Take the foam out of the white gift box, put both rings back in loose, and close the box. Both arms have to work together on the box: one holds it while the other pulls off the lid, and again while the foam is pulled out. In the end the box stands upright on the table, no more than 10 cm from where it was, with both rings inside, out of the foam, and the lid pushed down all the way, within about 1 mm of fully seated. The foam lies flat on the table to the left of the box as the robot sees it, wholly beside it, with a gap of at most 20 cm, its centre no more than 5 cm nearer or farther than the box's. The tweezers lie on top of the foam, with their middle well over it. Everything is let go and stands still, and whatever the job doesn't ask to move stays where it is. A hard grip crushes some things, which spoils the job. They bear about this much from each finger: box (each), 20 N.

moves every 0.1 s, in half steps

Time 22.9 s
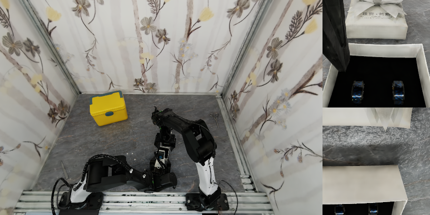C552 R509714337502596472599494486068 L505723330513542590599502485069

R478478490507506510495 L503498495
R478482490507504510495 L503498495
R480482489507504510495 L503498495
R480484487505504511495 L503498495
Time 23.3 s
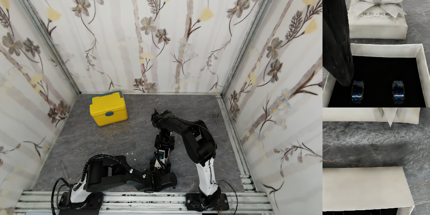C552 R509716336502596473599494485061 L505723330513542590599502485069

R480478489505504511495 L503498495
R480472495507504510495 L503498495
R480470495507502510495 L503496495
R482468495507502510495 L503498495
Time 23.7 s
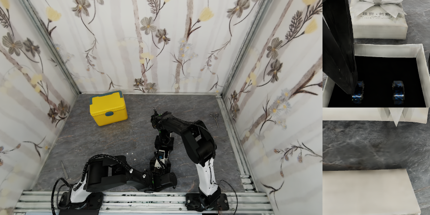C552 R508718335502596473599494484053 L505723330513542590599502485069

R484466496505502511495 L503498495
R484466496505502511495 L503498495
R484466496505502511495 L503498495
R482468497505502511495 L503498495
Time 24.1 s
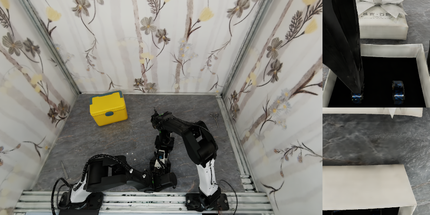C552 R509717335501597474599495484046 L505723330513542590599502485069

R483474499503502510495 L505498494
R489488499501502504495 L505498494
R498502501499502498495 L505498494
R501504504 L505498494
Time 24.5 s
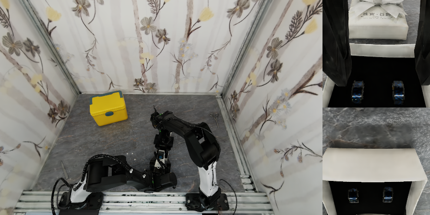C552 R506713334496597476599500483038 L505723330513542590599502485069

R503504503 L505498494
R503504503 L505498494
R504506501 L503498495
R504506501 L505496494
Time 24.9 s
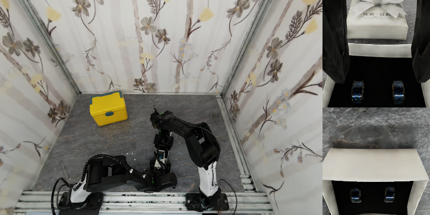C552 R506713334496597476598500483038 L505723330513542590599502485069

R504506499 L505498494
R504506499 L505498494
R504506499 L503498495
R504506499 L505498494
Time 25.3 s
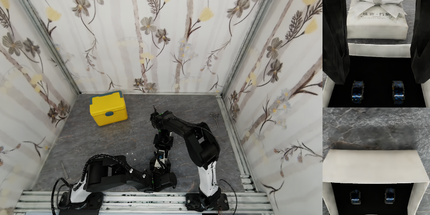C552 R506713334496597476598500483038 L505723330513542590599502485069

R504504499 L505498494
L503498497
L503498497
L503498497
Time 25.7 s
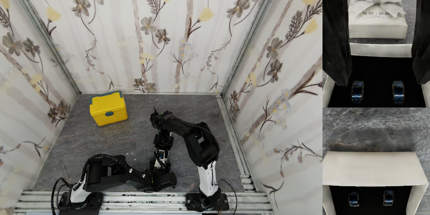C552 R506713334497597476598499483038 L505723330513543590599502484069

L503498497
hold
R499510502
R497520505
R497526505
R497528505
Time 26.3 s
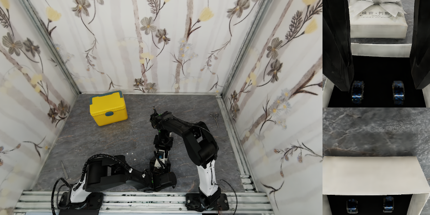C552 R506715334498597475598498483038 L505723330513543589599502484069

R497526505
R499528502
R499530502
R500530500
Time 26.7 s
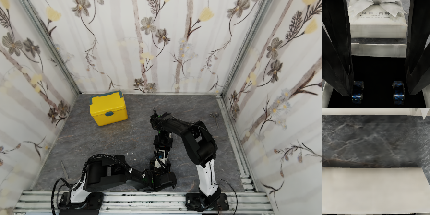C552 R506718335497597475598498483038 L505723330513543589599502484069

R500524500
R500524500501500502512
R499524502501500502512
R500524500501500502506
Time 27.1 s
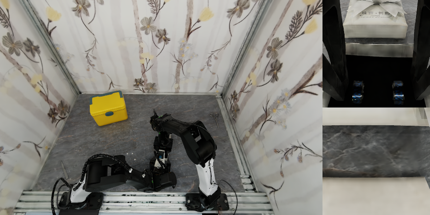C552 R506720335498597476598498483049 L505723330513543589599502484069

R498518501
R498518501
R498518501
R498516501
R498516501501500502491
R498516501501500502491
R500514500501500502482
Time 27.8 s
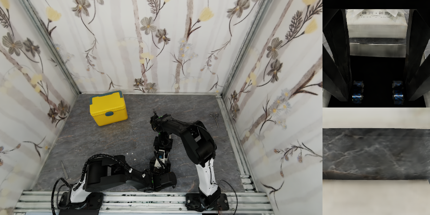C552 R506721335497597476598499483039 L505723330513543589599502484069

R502514499500500500482
R500514500500500500482
R500500500500500500482
R500500500500500500491
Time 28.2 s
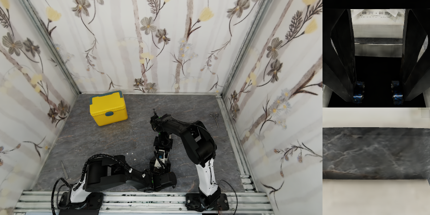C552 R506721335497597476598499483035 L505723330513543589599502484069

R500500500500500500491
R500500500500500500491
R500488500
R500474500
R500462500
R500450500
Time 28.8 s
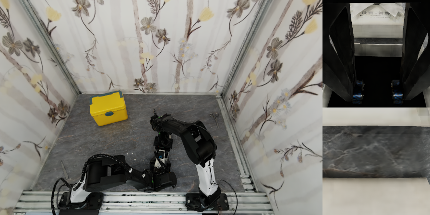C552 R506720335497597475598498483035 L505723330513543589599502484069

R500440500
R500430500
R500426500
R499424498
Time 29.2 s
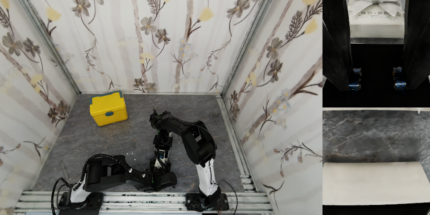C552 R506715335499597474598497483035 L505723330513543589599502484069

R499434498
R499446498
R475454499
R450456500503502503490
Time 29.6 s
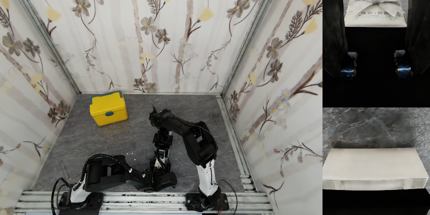C552 R506712335499597474598496483035 L505723330513543589599503484069

R421466502504508505490
R410486499501512504490
R423506493494516500490
R425512493491520498490 L498500501500498500514
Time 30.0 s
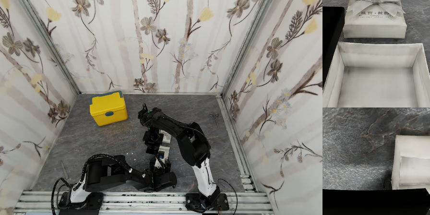C552 R491708336496598479598500481035 L505723330513543589599502484071

R422508496493522498490 L498500501500498500514
R424504497494520500490 L498498501500498500510
R436520494494516500490 L495494483
R450538492493516498490 L493490462
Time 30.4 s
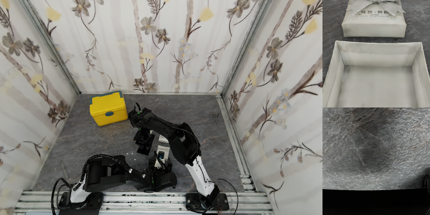C552 R480709337494598479597500475035 L505723330513543589599502484082

R471550494493512498490 L471488452501502502500
R481552499496508501490 L453486453
R487542504499506504490 L422486477502504499500
R492538502 L408484498504502499500
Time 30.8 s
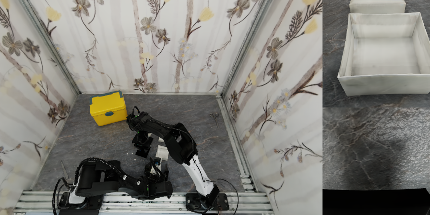C552 R477716336495597478596498471035 L499723320518546587598502479082

R492532502 L415482510506502498500
R494534500 L424480512506504498500
R496534499 L428480517506506498500
R497536497 L428478517508504498500
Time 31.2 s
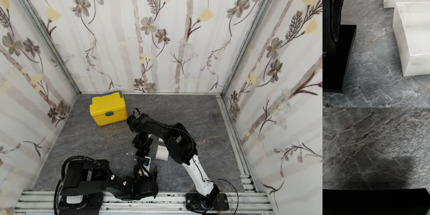C552 R477719336494598479595499470035 L486723319522547586597503474082

R497528497 L453478518507502496500
R497522497 L465478516507500496500
R497516497 L467478516507500496500
R499514496 L463476515509498495500
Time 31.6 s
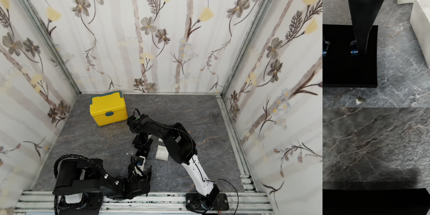C552 R477720336494598479595500470035 L479723319525547584595503470082

R499514496 L465476516509498495500
R498514494 L472476517509496495500
R501514496 L474476518509496495500
R501512496 L476476517509496495500
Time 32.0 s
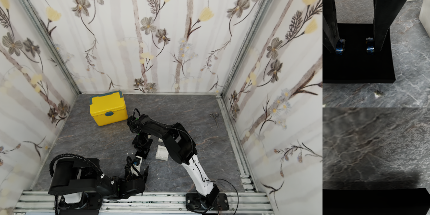C552 R476721336493597478595500470034 L476723319527548584595504468082

R501512498 L476476517508494493500
R501512498 L476476517508494493500
R501512498 L482476516508494493500
R501512498 L486474517508492493500
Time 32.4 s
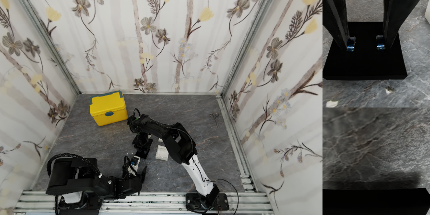C552 R476721336493597478595500469034 L473723319528548583594504466082

R501512498 L491476517508492493500
R501512498 L492476517508492493500
R501512498 L492476517508490493500
R501512498 L492476517508490493500
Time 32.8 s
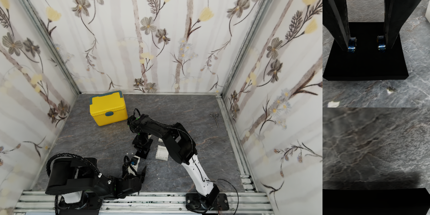C552 R476721336493597478595500469034 L473723320528548583594504466082

R501512498 L494476514508492493500
R501510498 L493480512508492493500
R501512498 L496484509507494494500
R501512498 L500490506505496496500
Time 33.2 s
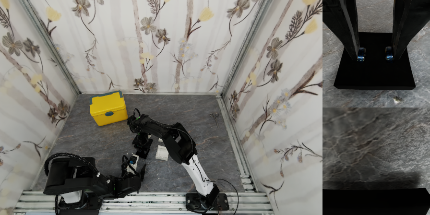C552 R476721336493597478595500469034 L472721321526545586595503469082

R501512498 L501494504
R501510498
R501512498
R501512498
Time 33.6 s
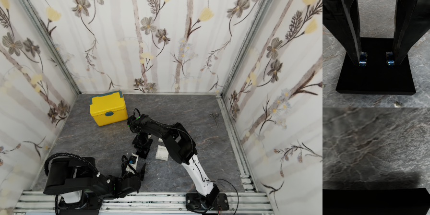C552 R476721336493597478595500469034 L472720322526543586595502470082

R501512498
R501512498
R501506498 L504504513498500501507
R500502500 L508506529498500501507
L513510538498502501508
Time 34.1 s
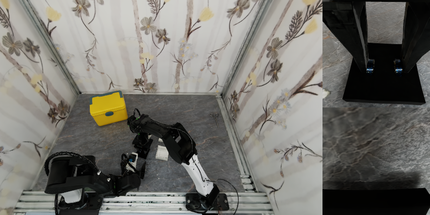C552 R476721336493597478595500469034 L471719324524543587596503472088

L524514539498506501505
L530514533498508499500
L534514530497508497500
L531518520497510497500
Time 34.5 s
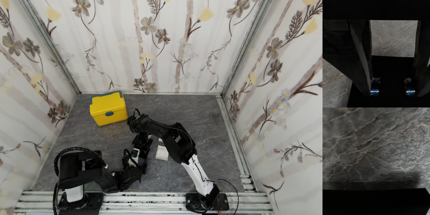C552 R476721336493597478595500469034 L472722331522543587596504474093

L526524511497508497500
L521520502497508497500
L520512498497508497500
L513512496496508499495
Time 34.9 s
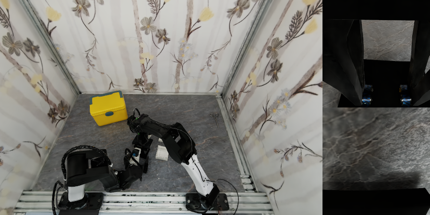C552 R476721336493597477595500469034 L474723332524542587596502472092

L511512495496506501495
L509512495496506501495
L509512495496504501495
L507512496496504501495
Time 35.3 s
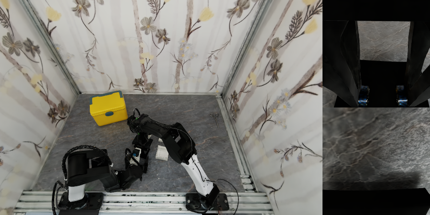C552 R476721336493597477595499469034 L474723333525542587596502472085

L505510496496504501495
L503510495
L501510496
L501510496
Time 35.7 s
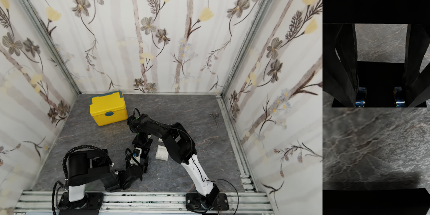C552 R476721336493597477595499469034 L475723333525542587596502471082

L501510496
L501510496
L499510496497502503495
L499510496497502503495
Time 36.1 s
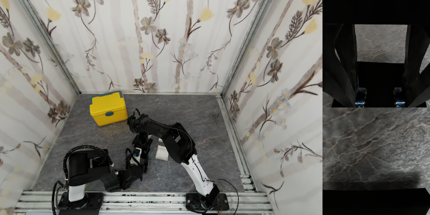C552 R476721336493597477595499469034 L475723333525542587596502471079

L499508496497502503495
L499508496497502503495
L499508496497502503495
L499508496497502503495
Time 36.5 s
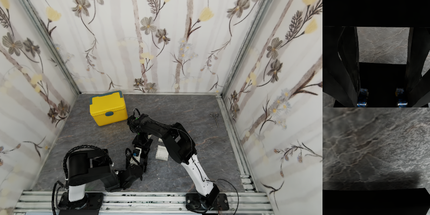C552 R476721336493597477595499469034 L475723333525542587596502472073

L499510496497502503495
L499508496497502503495
L501508496497502503495
L498508494497502503495
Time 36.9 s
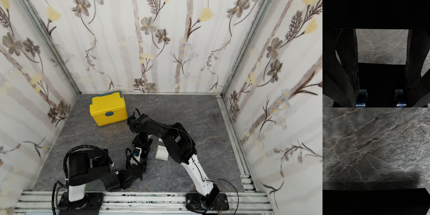C552 R476721336493597477595499469034 L475723333525542587596502472068

L499508496496502501495
L497508497496502501495
L496508495496500501495
L496508495496500501495
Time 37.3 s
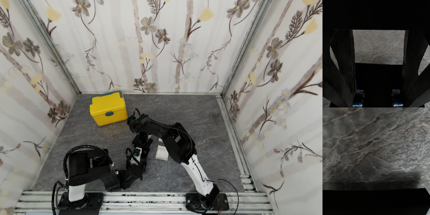C552 R476721336493597477595500469034 L475723333526542587596502471063

L497508497496500501495
L497508497496500501495
L496508495496500501507
R502502499499498498514 L496508495
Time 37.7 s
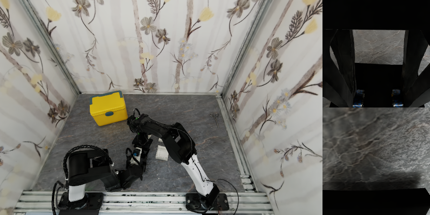C552 R476721336493597477595500469036 L475723333525542587596502471062

R502502499499498498512 L497508497
R502500499499498498508 L497508497
L497508497
L496508495
L497508497
R499484502 L497508497
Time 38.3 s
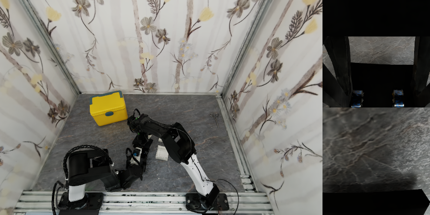C552 R477721336494597476595498469045 L475723333525542587596502471062

R498472501 L496508495
R498468501 L497508497
R496460501 L497508497
R496454501 L497508497
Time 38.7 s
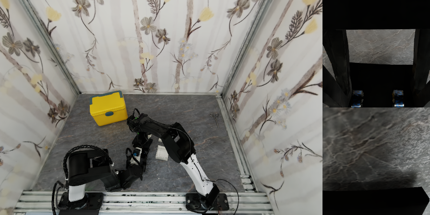C552 R476721336495597475595497469045 L475723333525542587596502471062

R496450501 L496508495
R498450501 L496508495
R494452502 L496508495
R490456503 L497508497
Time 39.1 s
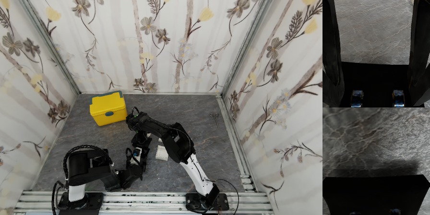C552 R475718337495597476595498469045 L475723333525542587596502471062

R486458502 L497508497
R492464500 L496508495
R498468499 L496508495
R503468497 L496508495
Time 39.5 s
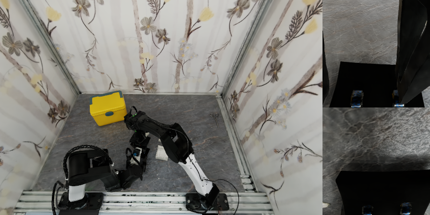C552 R473717337495597476595498470045 L475723333525542587596502471062

R504468499 L496508495
R502468499 L496508495
R502468499 L496508495
R501470502 L497508497
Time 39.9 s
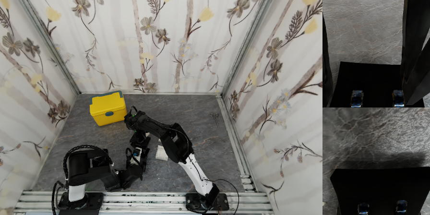C552 R474716336496597475595496470045 L475723333525542587596502471062

R499472502504502505500 L497508497
R497474503504502505500 L496508495
R497476503504502505500 L496508495
R499480502 L496508495
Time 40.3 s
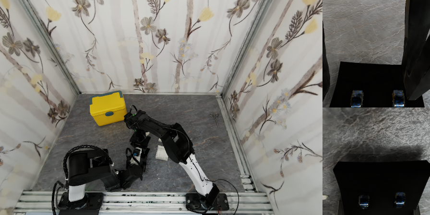C552 R474714336495597476595498470045 L475723333525542587596502471062

R499488504 L497508497
R501496502 L497508497
L497508497
R501504502 L496508495
R501504502 L496508495
R500504500 L497508497
L496508495
L496508495
L497508497
L497508497
L496508495
R496516501500500500495 L496508495
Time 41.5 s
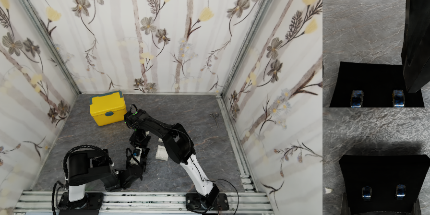C552 R474713337494597477595499470045 L475723333525542587596502471062

R493528504500500500495 L497508497
R491540505500500500490 L497508497
R491550505499500498490 L496508495
R496558501497500497490 L496508495
